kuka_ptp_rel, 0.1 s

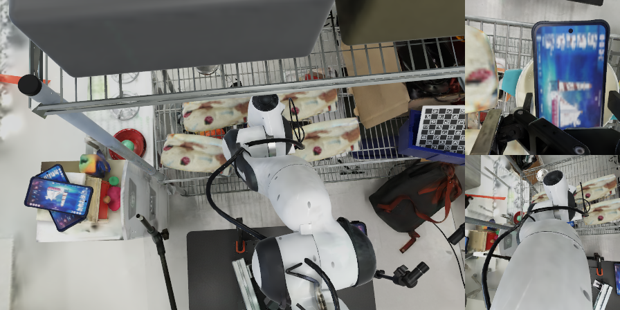R joints 4 43 3 -103 -4 138 -4, 611 72 68, -14 -3 -99, -23 97 0, 88. Camera 339 165 1311, 19 0 -98, -1 -100 0

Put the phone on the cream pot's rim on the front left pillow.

PTP_REL {A1 -0.03, A2 0.03, A3 0.01, A4 0.05, A5 0.04, A6 -0.03, A7 -0.08}
GRIP(83.9)
